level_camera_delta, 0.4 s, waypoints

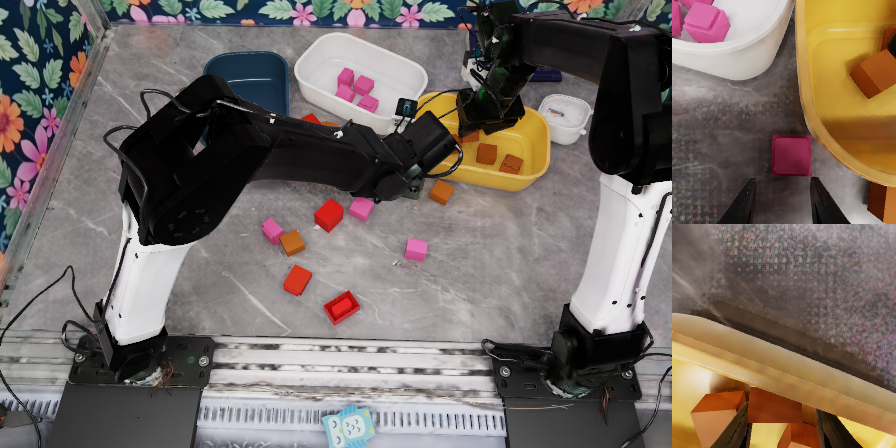R 258 657 557, -4 99 16, 99 1 15, 46. L 101 652 462, 16 77 62, 97 0 -26, 40. Camera 693, 0 88 48, 100 0 0

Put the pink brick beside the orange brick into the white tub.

R500500500500500500501 L511521513500502500499
